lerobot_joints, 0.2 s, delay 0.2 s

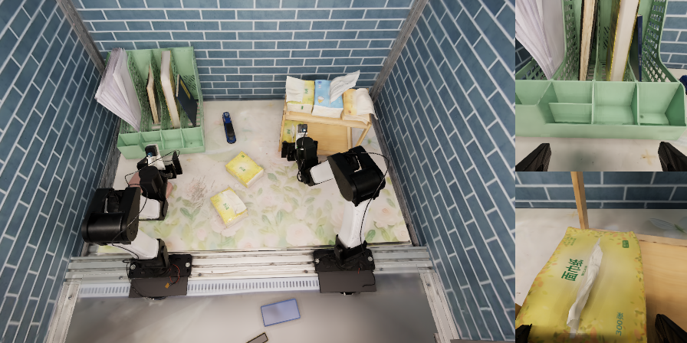R joints 20 110 43 41 15 8, 460 -188 61, 90 5 -43, 5 -100 -1, 92. L joints 0 87 13 62 -6 -2, 368 324 118, 97 10 -21, 11 -99 2, 93. Camera -197 8 966, 50 -3 -86, -4 -100 2
{"right_j1.pos": 19.8, "right_j2.pos": 110.3, "right_j3.pos": 42.8, "right_j4.pos": 41.5, "right_j5.pos": 14.6, "right_j6.pos": 8.2, "right_grip.pos": 99, "left_j1.pos": -0.1, "left_j2.pos": 87.2, "left_j3.pos": 13.2, "left_j4.pos": 62.2, "left_j5.pos": -5.6, "left_j6.pos": -1.8, "left_grip.pos": 100}

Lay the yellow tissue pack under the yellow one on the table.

{"right_j1.pos": 20.3, "right_j2.pos": 113.8, "right_j3.pos": 46.4, "right_j4.pos": 38.2, "right_j5.pos": 16.6, "right_j6.pos": 8.9, "right_grip.pos": 100, "left_j1.pos": -0.1, "left_j2.pos": 87.2, "left_j3.pos": 13.2, "left_j4.pos": 62.2, "left_j5.pos": -5.6, "left_j6.pos": -1.8, "left_grip.pos": 100}
